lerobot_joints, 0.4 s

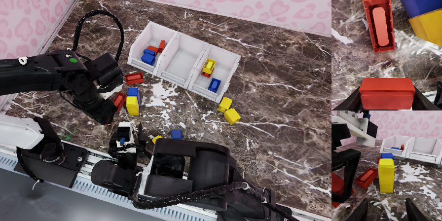R joints 95 128 50 47 77 29, 130 96 56, 96 26 -13, 27 -96 0, 54. L joints -37 70 38 -57 0 -19, 141 197 60, 2 -2 -100, -31 -95 1, 63. Camera -93 -75 714, 42 11 -90, 27 -96 1
{"right_j1.pos": 94.8, "right_j2.pos": 128.0, "right_j3.pos": 50.5, "right_j4.pos": 47.5, "right_j5.pos": 77.3, "right_j6.pos": 29.1, "right_grip.pos": 59, "left_j1.pos": -37.1, "left_j2.pos": 69.6, "left_j3.pos": 38.5, "left_j4.pos": -56.9, "left_j5.pos": -0.3, "left_j6.pos": -18.8, "left_grip.pos": 69}

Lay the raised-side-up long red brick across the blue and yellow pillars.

{"right_j1.pos": 94.8, "right_j2.pos": 128.0, "right_j3.pos": 50.5, "right_j4.pos": 47.5, "right_j5.pos": 77.3, "right_j6.pos": 29.1, "right_grip.pos": 60, "left_j1.pos": -38.0, "left_j2.pos": 77.3, "left_j3.pos": 53.4, "left_j4.pos": -65.4, "left_j5.pos": -0.2, "left_j6.pos": 1.3, "left_grip.pos": 25}
